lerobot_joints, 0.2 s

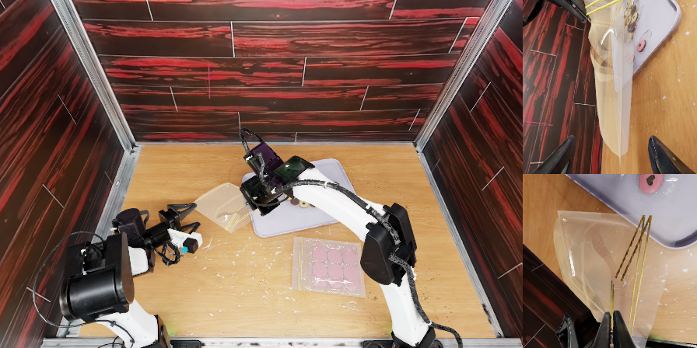R joints 43 123 114 -52 -10 95, 358 91 161, 21 46 -86, -69 -56 -47, 1. L joints 16 94 24 45 61 96, 345 250 114, 66 -72 -21, -34 -4 -94, 64. Camera -126 52 899, 63 0 -78, 0 -100 0
{"right_j1.pos": 43.5, "right_j2.pos": 122.8, "right_j3.pos": 114.2, "right_j4.pos": -51.6, "right_j5.pos": -10.1, "right_j6.pos": 94.7, "right_grip.pos": 2, "left_j1.pos": 15.9, "left_j2.pos": 93.6, "left_j3.pos": 23.8, "left_j4.pos": 45.1, "left_j5.pos": 61.0, "left_j6.pos": 96.4, "left_grip.pos": 72}

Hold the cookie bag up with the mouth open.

{"right_j1.pos": 43.5, "right_j2.pos": 123.3, "right_j3.pos": 114.6, "right_j4.pos": -51.8, "right_j5.pos": -10.2, "right_j6.pos": 94.7, "right_grip.pos": 0, "left_j1.pos": 9.1, "left_j2.pos": 100.7, "left_j3.pos": 27.4, "left_j4.pos": 53.8, "left_j5.pos": 53.8, "left_j6.pos": 90.9, "left_grip.pos": 72}
